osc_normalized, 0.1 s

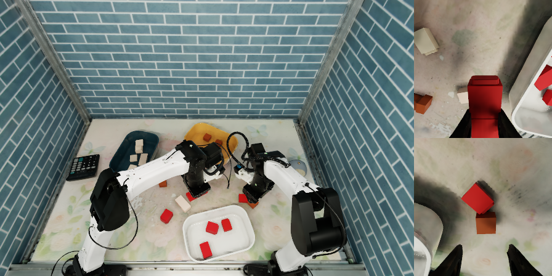R 262 -252 79, 1 1 -100, 65 -76 0, 53. L 260 -29 119, 3 -2 -100, -85 -52 -2, 31. Camera -133 -62 901, 64 -1 -77, 0 -100 1

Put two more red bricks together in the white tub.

[0.005, -0.001, 0.007, 0.003, -0.004, 0.000, -0.14, -0.141, -0.089, 0.011, 0.005, 0.015, -0.068, 0.67]
